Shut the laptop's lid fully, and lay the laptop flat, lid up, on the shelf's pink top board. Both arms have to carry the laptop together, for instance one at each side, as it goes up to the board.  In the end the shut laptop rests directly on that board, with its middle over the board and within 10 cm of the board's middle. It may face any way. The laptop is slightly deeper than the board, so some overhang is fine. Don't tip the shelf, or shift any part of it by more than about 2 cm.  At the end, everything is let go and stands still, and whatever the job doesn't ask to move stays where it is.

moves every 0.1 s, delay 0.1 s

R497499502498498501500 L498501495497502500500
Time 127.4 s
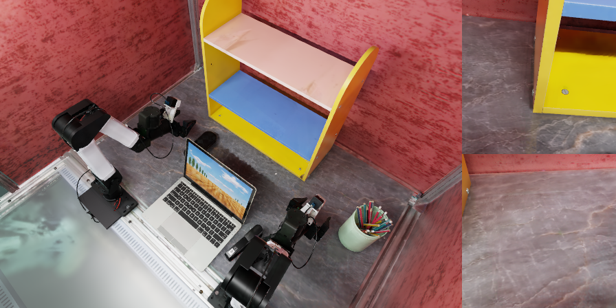C557 R576729341570532564569497427088 L459729440564531570576489436088

R495499504497496502500 L496501490493504500500
R491495507494492503500 L493502480487508499500
R488488511494489504500 L490501473482511498500
R486483515493487504500 L489505466477513498500
R484484515491486504500 L489512461474515499500
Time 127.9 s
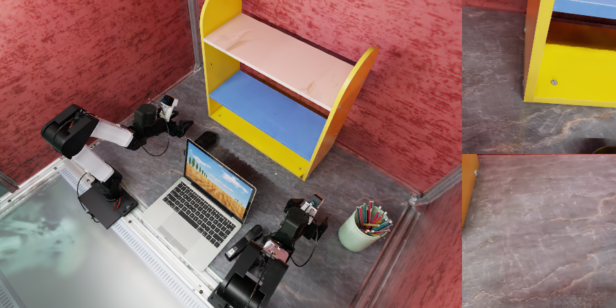C557 R574730342564540566573496431088 L457727436568536564572483432088

R481488514489485505494 L490516458471517500500
R478490513488484506494 L490515457471517500500
R477488512488484506485 L492510456471517499500
R476485512488484506488 L493502457473518498500
R475483511487484506482 L493499458474518497500
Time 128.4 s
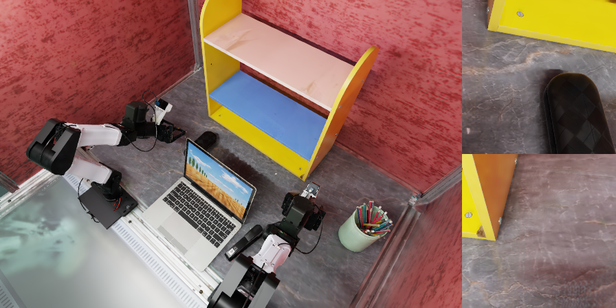C557 R568724347551551569583493444074 L451731424576552539561461431088

R474482511487484506488 L493498457474518497500
R473481509487484506483 L493499455474518497500
R471480507487484506489 L492498454474518497500
R469479506487484506483 L491498454474518496500
R468477506487485506488 L491498453474518496500
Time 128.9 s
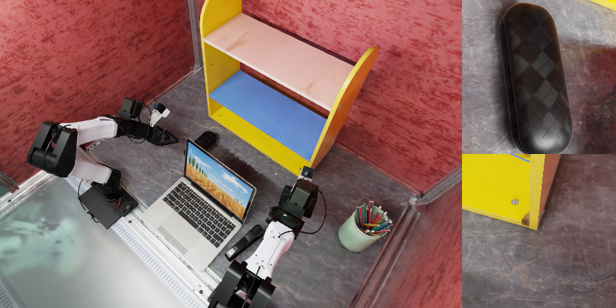C557 R561717352535564569592492461046 L448732412581558509550440437088

R467478506486485506482 L491498452474518495500
R466480505485485507488 L491496452474517494500
R465484504483486507482 L491495453474516494500
R463486502483486507488 L491494453474516494500
R460486501483487507486 L491493454475515493500
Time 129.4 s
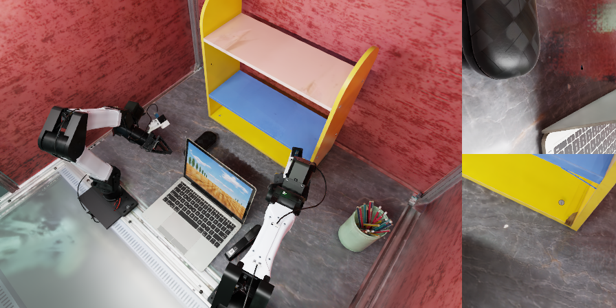C557 R550706357520574564597493478018 L443736398580556476539423450088

R461486499483488507492 L491492457476514493500
R470491497486491506500 L494489467481509493500
R473494495487493506496 L496488473484507493500
R476496494488494505500 L497487478486505494500
R476494497490494504500 L497489479485504495500
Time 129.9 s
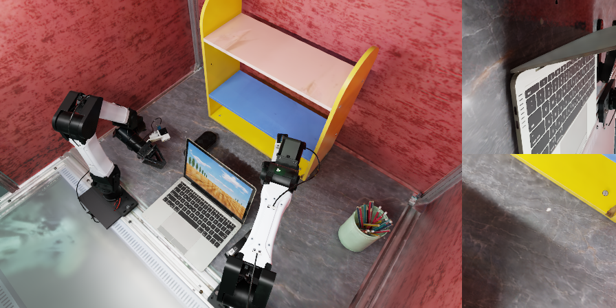C557 R539700359508584553599496490000 L440738385575546452530412463088

R479493498492495504500 L498489482486503496500
R483494497493496503500 L498489484487502496500
R486495498494497503500 L499489486488501497500
R487496498495498503500 L499489486488501497500
R487496499495498502500 L499489486488501498500
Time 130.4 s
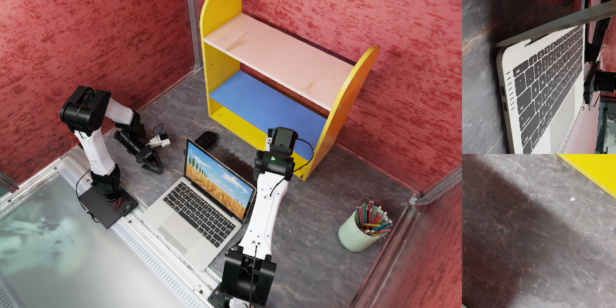C557 R533698360503588547600499497000 L439739381573540444526409469088

R488496499496498502500 L499489486487501498500
R488495500496498502500 L499490485487501499500
R492496499497499502500 L499489487488500499500
R495497499497500502500 L500488489490499499500
R496498498 L500487491490499500500
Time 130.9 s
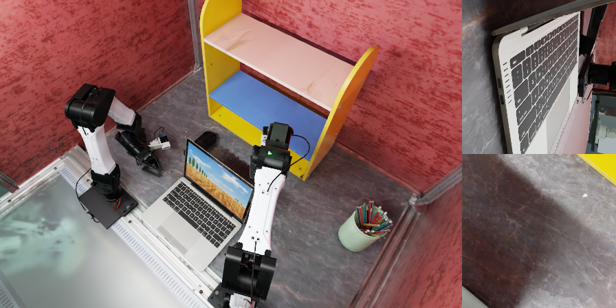C557 R530697360500590544600500499000 L438740379572536441524407472088

R497498499 L500487491490498500500
R497497500 L500487491490498500500
R497497500 L500487491490498500500
R497498500 L500488491491498500500
R498499499 L500490493492498500500
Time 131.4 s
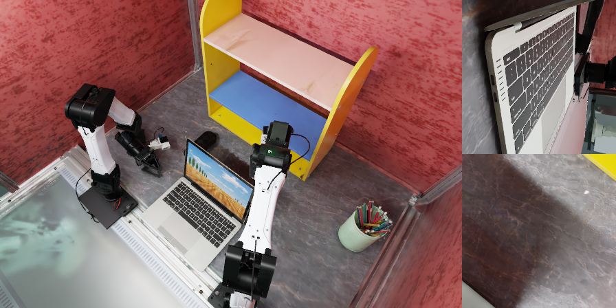C557 R529697360500591542600501499000 L438739378572534440523406474088

L500493496494499501500
L500496498496500501500
hold
hold
hold
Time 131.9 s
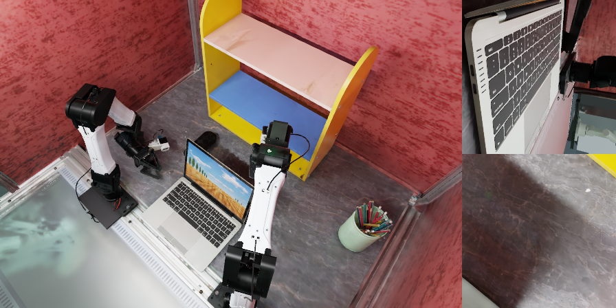C557 R529696360499591542600501499000 L438737376573530438524405481088

L501501502
L501501502
L501501502
hold
hold
hold
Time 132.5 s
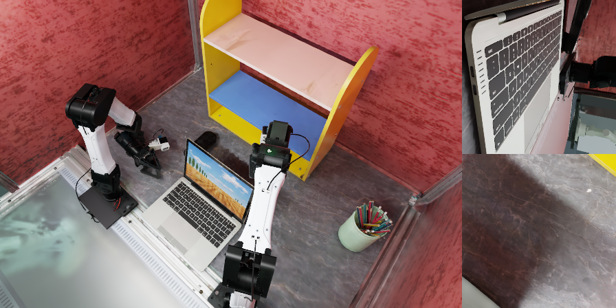C557 R529696360499591542600502499000 L438737377573531438524405481088

hold
hold
R500511501
R500522501
R495535495
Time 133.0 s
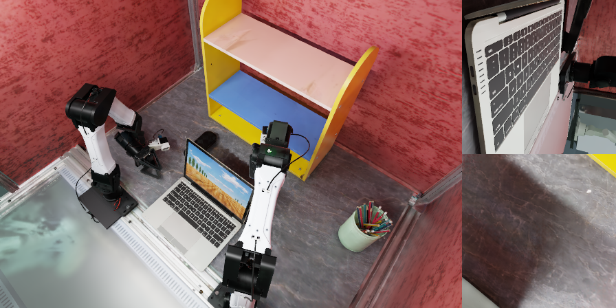C557 R529698360499591542600502499000 L438737377572531438524405481088

R491540489
R490527490504500498500
R485506486507500498500
R480494480508501497500
R472495471504500499500
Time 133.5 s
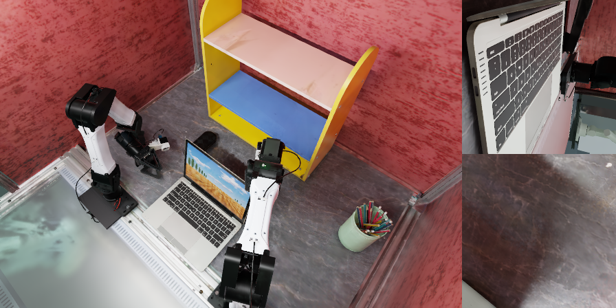C557 R526711355499592540600501499000 L438737377572531438524405481088

R468497465501499500500
R468500464498498500500
R471503461496498500500
R473505458493497498500
R475507455491495497500
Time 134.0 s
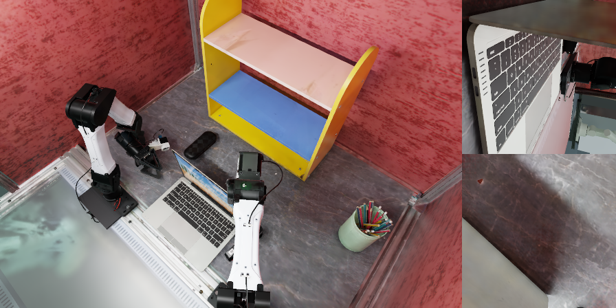C557 R512708344497590543600501505000 L438737377572531438524405481088

R476508455490494496500
R477513454489493496500
R479516454489493495500
R480519456489493495500
R483524458490493495500
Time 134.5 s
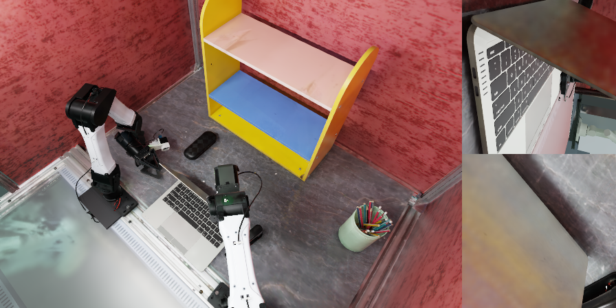C557 R499709331493594535598501519000 L438737377572531438524405481088

R485529462490493495500
R487531465491493495500
R493537475492493494500
R499542483493493494500
R503543491495493495500
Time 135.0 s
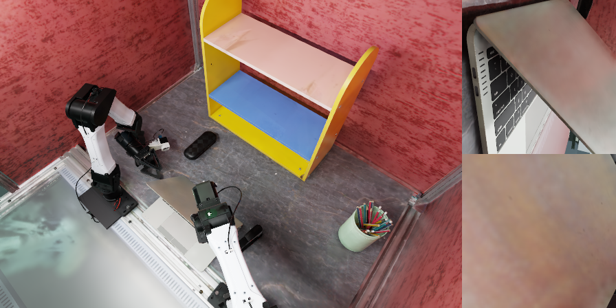C557 R490722318492598520595501532000 L438737377572531438524405481088

R505544500495491496500
R506545506496488496500
R507544510496487497500
R512542514496486497500
R514540519495485498500
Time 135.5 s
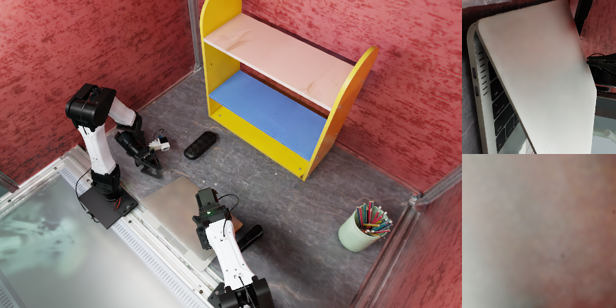C557 R492738318496599510591500541000 L438737377572531438524405481088

R513530516497487498500
R512527511497487499500 L504503496
R512524509497487499500 L508507492
R511524502497490499500 L514513488
R508522496498493499500 L518517485
